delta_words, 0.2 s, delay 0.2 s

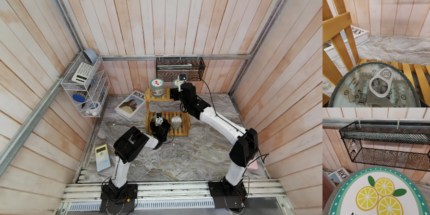R 103 564 613, -17 28 95, 98 -1 18, 83. L -29 818 549, -16 28 95, 99 2 16, 73. Camera 890, -1 78 63, 100 1 0

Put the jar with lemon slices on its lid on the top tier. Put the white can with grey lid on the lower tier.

R right 1 down 3 near 1 tipaway 0 open 5 L down 6 tipaway 0 open 15
